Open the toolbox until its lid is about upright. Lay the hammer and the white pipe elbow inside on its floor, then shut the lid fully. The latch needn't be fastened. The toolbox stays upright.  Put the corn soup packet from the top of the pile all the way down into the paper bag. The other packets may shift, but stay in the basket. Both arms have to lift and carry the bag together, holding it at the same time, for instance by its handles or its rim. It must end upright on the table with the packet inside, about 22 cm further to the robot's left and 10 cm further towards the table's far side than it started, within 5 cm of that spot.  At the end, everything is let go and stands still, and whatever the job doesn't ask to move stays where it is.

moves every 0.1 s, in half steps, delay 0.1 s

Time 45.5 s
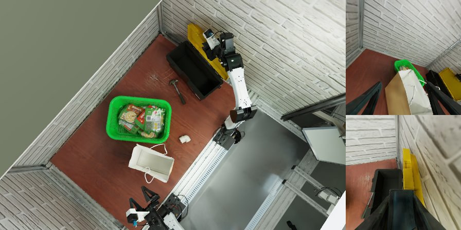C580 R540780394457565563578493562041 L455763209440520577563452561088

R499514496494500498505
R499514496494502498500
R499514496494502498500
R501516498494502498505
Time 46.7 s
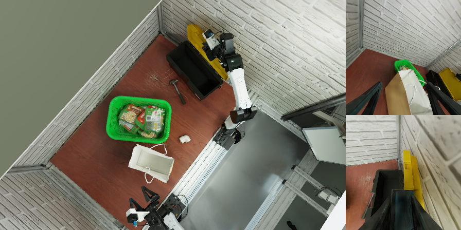C580 R539779393456564563578493562036 L455763209440520577563452561088

R503518499492502497536
R505512504497504497520
R511506510
R511504510
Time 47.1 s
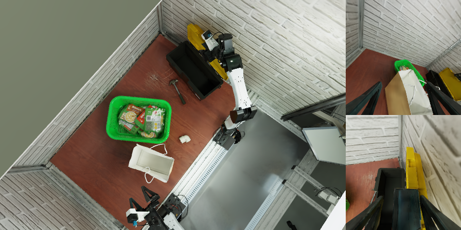C580 R538781392455566560577495563071 L455763209440520577563452561088

R511504510
R517486499
R523468489
R528450480
R531432470
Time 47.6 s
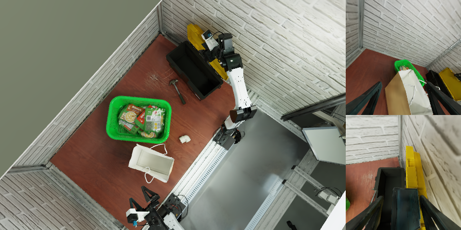C580 R539781391456568559578496563071 L455763209440520577563452561088

R532424454504504499500
R528418442509504499500
R517430430513506500500
R511442415515508499500
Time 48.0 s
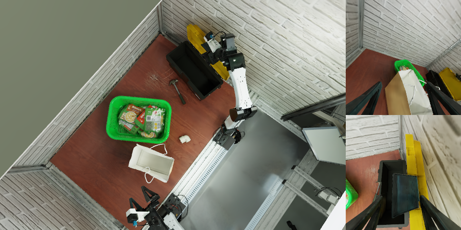C580 R543781384460576551579500561071 L455763209440520577563452561088

R507448416517508499500
R493456426521506501500
R487468443521508501500
R486464466524508504500
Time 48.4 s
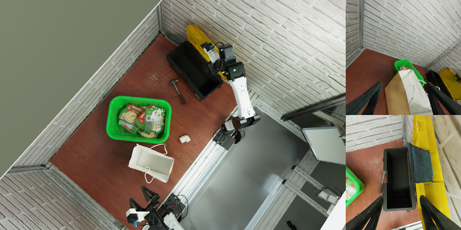C580 R542787367466584543581503559071 L455763209440520577563452561088

R475458481530508506500
R466458489533510509500
R454468487533508509500
R464450507537508514500
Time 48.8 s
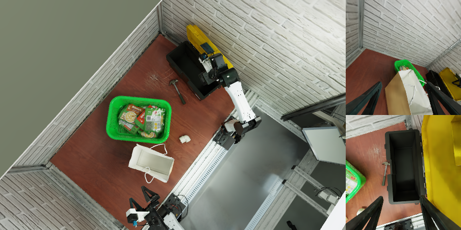C580 R539795358471589537581502558071 L455763209440520577563452561088

R461448517539510517495
R453452520540510519495
R437464511538508519495
R446452518537506521500
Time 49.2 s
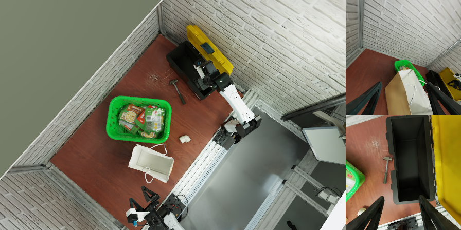C580 R534803352476591534582500557066 L455763209440520577563452561088

R444452524536510525494
R441458525535510526495
R430474515532508523500
R436462521534506526500
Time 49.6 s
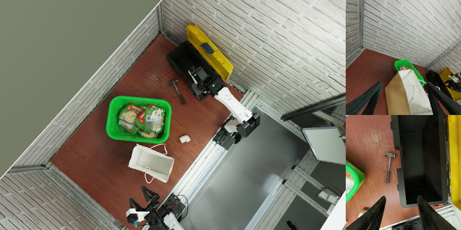C580 R528812346481593532583498556061 L455763209440520577563452561088

R435462525533508528495
R429474525531510527495
R421488516527508526500
R427478522527508528500
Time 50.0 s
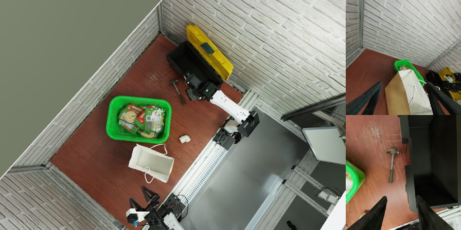C580 R523818342483593532583496555056 L455763209440520577563452561088

R431478525526510530495
R429482525528510530495
R423496517526508530500
R428486520524506529500
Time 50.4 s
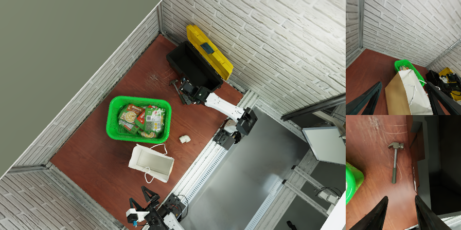C580 R519829337487594531585494553052 L455763209440520577563452561088

R432488526523508531495
R436494527525510532495
R438508522522510530500
R442512523522508530500
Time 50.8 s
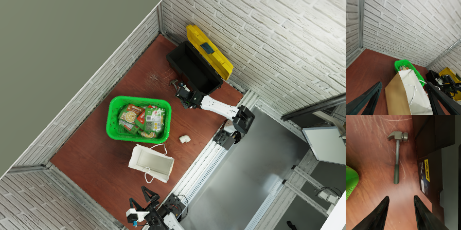C580 R518839333491595530586492550047 L455763209440520577563452561088

R441500531521508532500
R441488537525506533500
R436478540525506533500
R436464542525504533500
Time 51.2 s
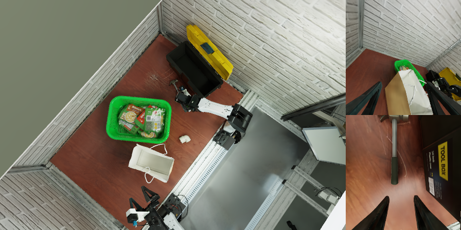C580 R519847331494596529588491547047 L455763209440520577563452561088

R435462544525502533500
R436460546525500533500
R439464545523500531500
R439464545523500531500
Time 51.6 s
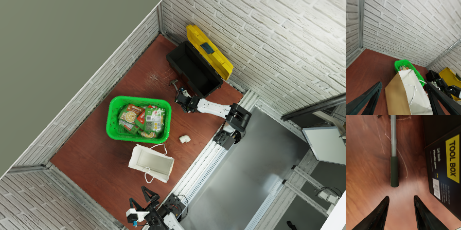C580 R519851331494595529588492546047 L455763209440520577563452561088

R438462547523500531500
R438462547523500531500
R438462547523500531500
R438458547523500531500
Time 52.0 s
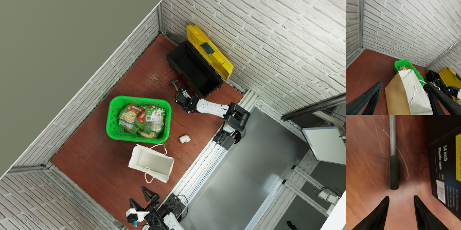C580 R519854331494596529588492546047 L455763209440520577563452561088

R441452546523500531500
R438446547523500531500
R441446546523500531500
R441446546523500531500
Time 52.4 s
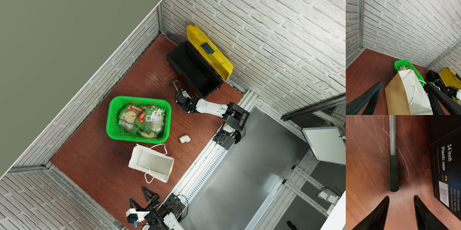C580 R519855331494596529588492546047 L455763209440520577563452561088

R441446546523500531500
R444448543520500530500
R450450536518500527500
R457456528516498522500
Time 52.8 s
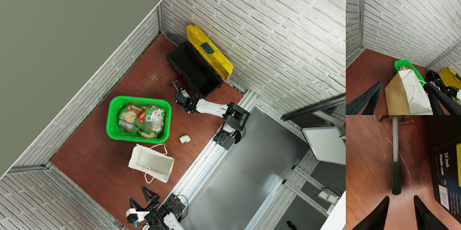C580 R515852333488593534589495545047 L455763209440520577563452561088

R468468521511498516500
R481484513506498508500
R492498504
hold
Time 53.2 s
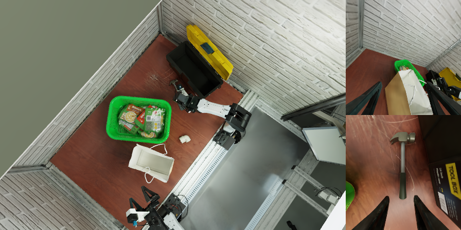C580 R511848336481590538589499546047 L455763209440520577563452561088

R503504499
R503504499
R503504499
R503504499
R503504497
R501504496
R501504496
R501504496
R501504496
R494514517500500500500
R490524537503500499500
R484538543
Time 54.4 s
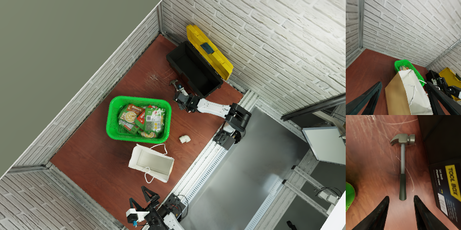C580 R511849338482590539589498545047 L455763209440520577563452561088

R479544539
R474538527503498505500
R476530522504498508500
R480526517502498507500
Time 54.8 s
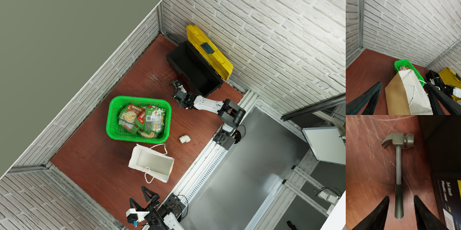C580 R510856343484590540589496545047 L455763209440520577563452561088

R485526514501498504500
R491524510
R495518503
R496510501499498504460
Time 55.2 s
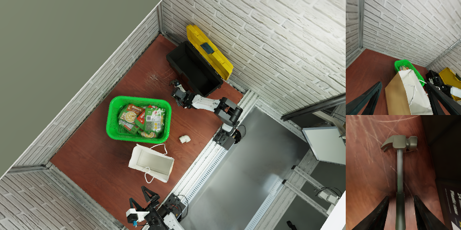C580 R508858345483590540589497545047 L455763209440520577563452561088

R496506501499498504460
R498508499499498502473
R499508497499498502484
R499508497499498502484
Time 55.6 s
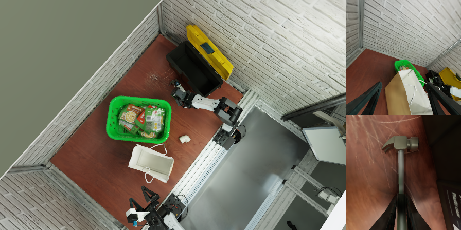C580 R508858345482590540589498545017 L455763209440520577563452561088

R501508498499498502484
R501496498
R503482497
R502460494
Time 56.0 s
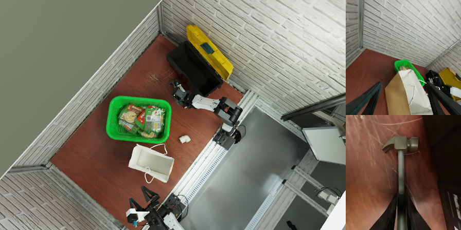C580 R507858345481589540589499546017 L455763209440520577563452561088

R503438492
R494424473500496494490
R482412460504492493490
R472416463510490495490
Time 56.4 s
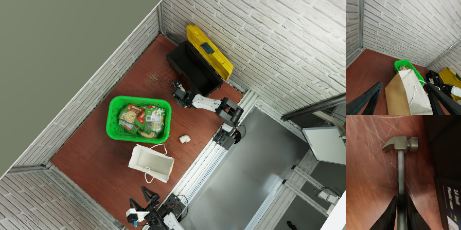C580 R509855341485592536587495548017 L455763209440520577563452561088

R473424472513494498490
R487436489515500499490
R494442500515502501490
R489440503516502503490
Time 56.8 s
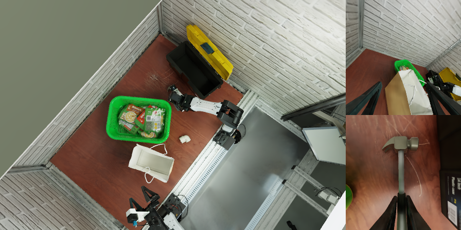C580 R506852335487593534584492554017 L455763209440520577563452561088

R482438503518502504490
R479436501519500506490
R479438506518502508490
R484442511516504508490
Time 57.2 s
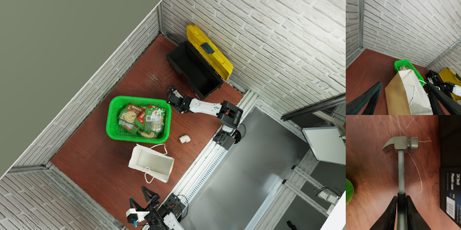C580 R506851333489593535582489556017 L455763209440520577563452561088

R486442516516506509490
R486442518516506509490
R484444518515506511490
R484444518515506511490
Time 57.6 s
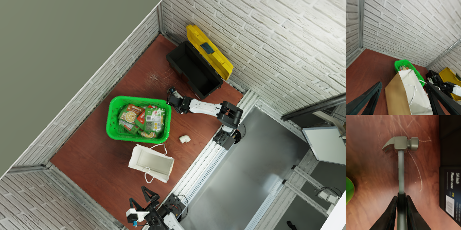C580 R506851333490593535582488556017 L455763209440520577563452561088

R484450516513504511490
R490466511510502508490
R498488506
R504504501
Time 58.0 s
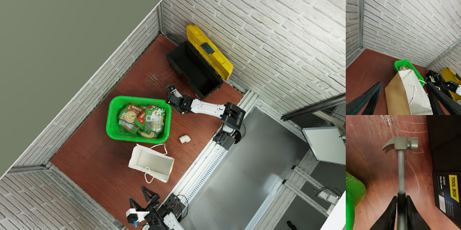C580 R504843335485590542584489554017 L455763209440520577563452561088

R503508499
R501508498
R501506498
R501506498
R501506498
R501506498
R501506498
R501506498
R501506498
R503470509507496492490
R503432522515492488490
R515404556517494487490
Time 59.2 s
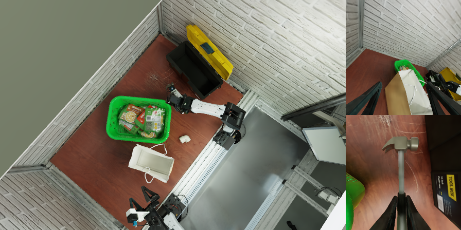C580 R504842335487590542583487554017 L455763209440520577563452561088

R526390587520498492490
R548400602517502493490
R569408609515506492490
R568420594511502493490
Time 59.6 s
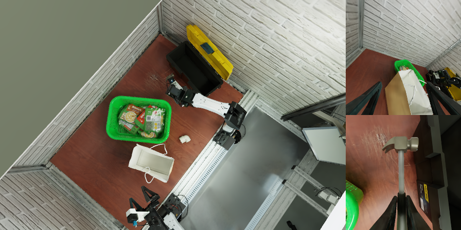C580 R506830347489587548583481553017 L455763209440520577563452561088

R555428581509498497490
R551436576506498500490
R545454574501496503490
R539466574497492508490
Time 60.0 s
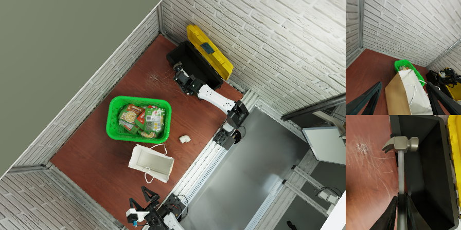C580 R516822361494586551584476549017 L455763209440520577563452561088

R529480571497490509490
R515508568492486512490
R501532568489482515490
R485528552491482516490
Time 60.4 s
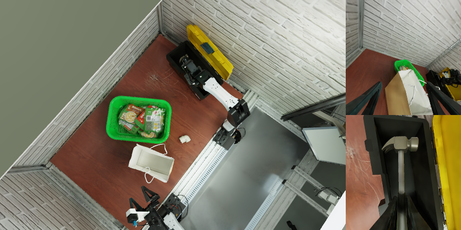C580 R525823373494588547584479550017 L455763209440520577563452561088

R478536547491482520490
R474542546492480525490
R472532541496482524490
R477550537492484523490
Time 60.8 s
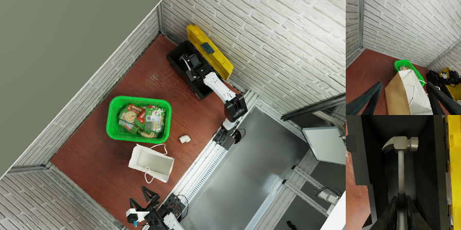C580 R526829378488590542582486555017 L455763209440520577563452561088

R481562532491484522490
R480572527491484522490
R484576524493486521490
R482572517496488520490
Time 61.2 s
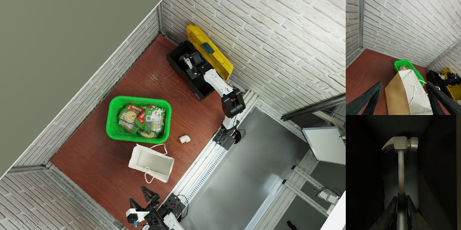C580 R526840382482592536581492559017 L455763209440520577563452561088

R479562514500488519490
R476550515503490518490
R479540514503492516490
R480532515503494516490
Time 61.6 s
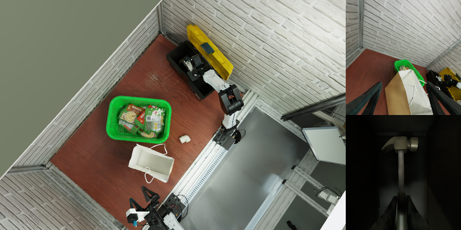C580 R526851382479592533579496561017 L455763209440520577563452561088

R483526513504494514490
R484524510502494513490
R486520510500496513490
R487518508500496513490
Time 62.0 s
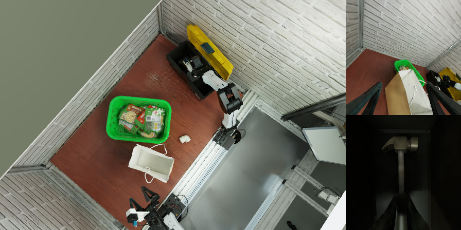C580 R526855382478591534579496561017 L455763209440520577563452561088

R487520506500496513490
R488522504500496513490
R488522504498496512490
R491518503497496509490
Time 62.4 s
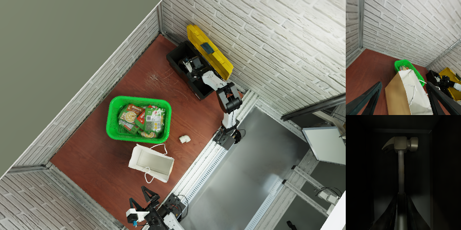C580 R525856383477590536579496561017 L455763209440520577563452561088

R492516499495496509490
R495516496495496509518
R495516496493496508518
R496516494493496508515
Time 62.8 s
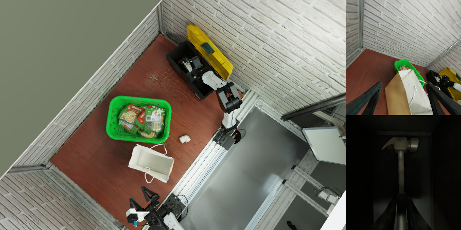C580 R524856385475589538579496561033 L455763209440520577563452561088

R500520487491496503500
R501520484491496501500
R502518486492496499500
R504512489
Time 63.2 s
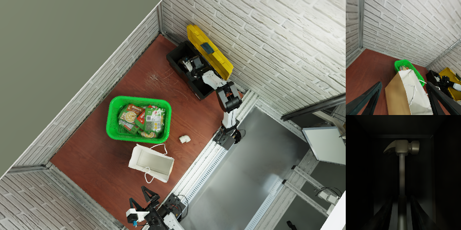C580 R523857384472589536578499562033 L455763209440520577563452561088

R504506493
R504502495
R504502495
R503500497
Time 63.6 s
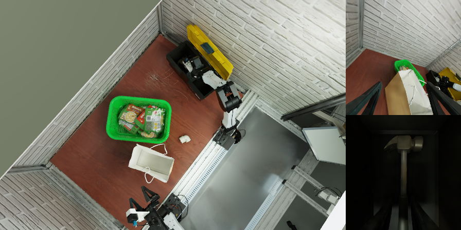C580 R524858384472590534578500563033 L455763209440520577563452561088

hold
hold
hold
hold
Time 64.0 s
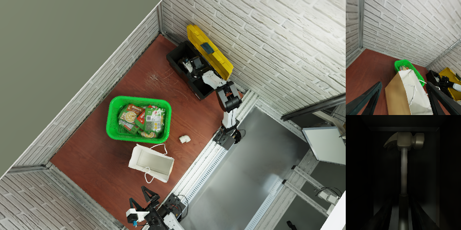C580 R524859383472590533578500563033 L455763209440520577563452561088

hold
R502476501
R503454497
R506424496503502499500
R508396496505502497500
R506378508513500492500
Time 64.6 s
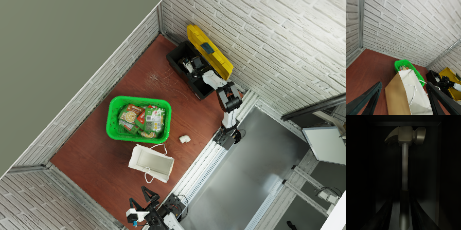C580 R525855381474592530578501563033 L455763209440520577563452561088

R508380513518500483500
R515388507520498471500
R519396500519498462500
R513388481519494456500
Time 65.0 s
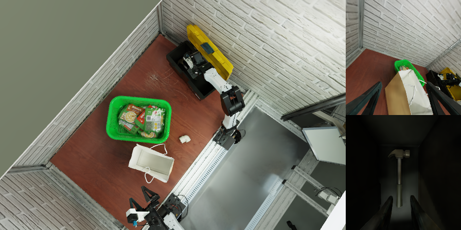C580 R526841384481591537577491563033 L455763209440520577563452561088

R512376470523492451500
R504386449520490458500
R499404432516488465500
R500428435511490472500
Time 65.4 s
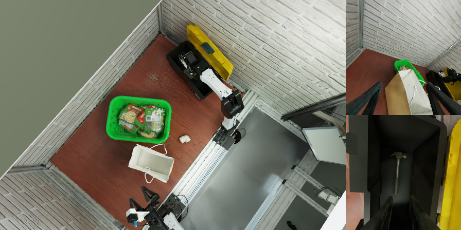C580 R523826378497590544567469567033 L455763209440520577563452561088

R493450432506490481500
R483462429502490488500
R482466433502492494500
R478474427500492500500
